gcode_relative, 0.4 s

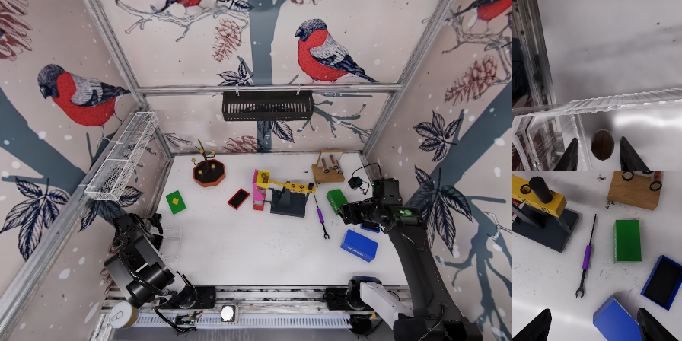R 255 -292 216, 55 15 -82, 27 -96 0, 76. L 191 490 31, 24 19 -95, -9 -97 -22, 34. Camera -121 34 899, 64 2 -77, 1 -100 -2

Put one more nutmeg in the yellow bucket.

T1 G91 G1 X0.0 Y0.0 Z0.0 A0.0 B0.0 C0.0 S76.5
T2 G91 G1 X-1.1 Y-0.9 Z-0.3 A-0.1 B0.1 C0.0 S34.9
